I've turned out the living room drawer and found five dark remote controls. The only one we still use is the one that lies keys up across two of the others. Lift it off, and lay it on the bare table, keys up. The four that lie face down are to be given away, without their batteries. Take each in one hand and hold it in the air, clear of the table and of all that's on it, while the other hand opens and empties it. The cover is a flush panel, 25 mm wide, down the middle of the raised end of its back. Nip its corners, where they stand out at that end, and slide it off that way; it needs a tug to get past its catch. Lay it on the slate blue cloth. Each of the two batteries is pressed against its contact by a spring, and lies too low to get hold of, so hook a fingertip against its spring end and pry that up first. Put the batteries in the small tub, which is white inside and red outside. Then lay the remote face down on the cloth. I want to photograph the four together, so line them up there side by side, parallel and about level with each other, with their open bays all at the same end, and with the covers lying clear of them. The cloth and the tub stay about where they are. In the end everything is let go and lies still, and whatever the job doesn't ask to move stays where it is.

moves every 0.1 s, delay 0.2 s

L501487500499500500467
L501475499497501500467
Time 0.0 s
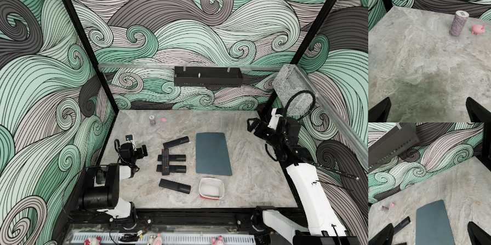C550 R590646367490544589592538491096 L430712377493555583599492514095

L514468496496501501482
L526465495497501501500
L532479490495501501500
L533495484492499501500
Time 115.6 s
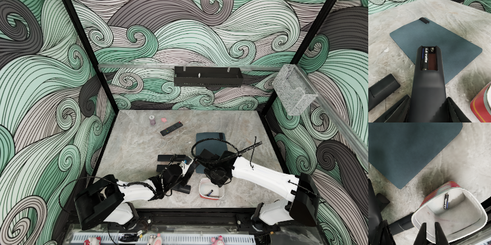C550 R540695323497598519573515434012 L510706341560552561572499430044

R464491544506494520500
R463493541505494519500
R466493535505494517500
R466496528505495516500
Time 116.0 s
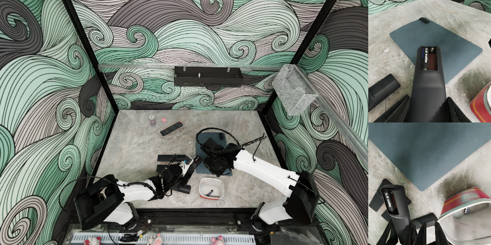C550 R536694334484596522572527436012 L510706341560552561572499430044

R467499522505496514500
R469501518504496513500
R472503515504497511500
R476504513503497510500
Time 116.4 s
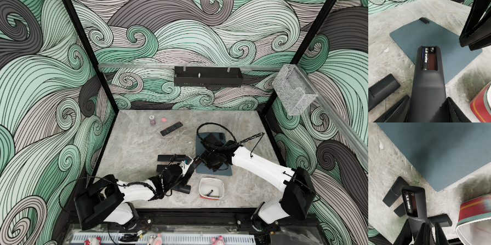C550 R531695340474593525571536439012 L510706341560552561572499430044

R478505512502498509500
R478505511502498509500
R479505511502498509500
R480505510502498509500
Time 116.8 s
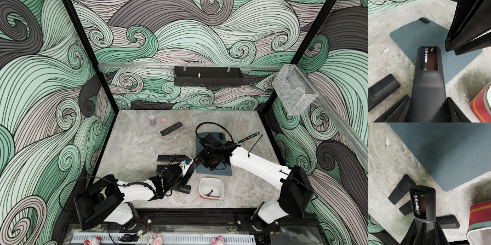C550 R528696342470592526570540440012 L510706341560552561572499430044

R482503509502498508500
R484501508502499507500
R486500508501499506500
R487500507501499506500
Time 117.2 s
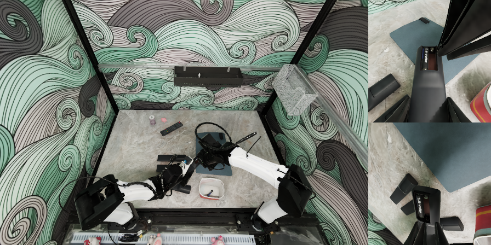C550 R526697343468591527569542441012 L510706341560552561572499430044

R487500506501499506500
R487500506501499506500
R489500506501499505500
R493500504500500503500
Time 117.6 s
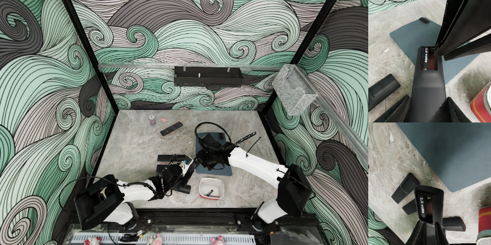C550 R524697344465590527568544442012 L510706341560552561572499430044

R496499503
R499498501
R500498501
R500498501
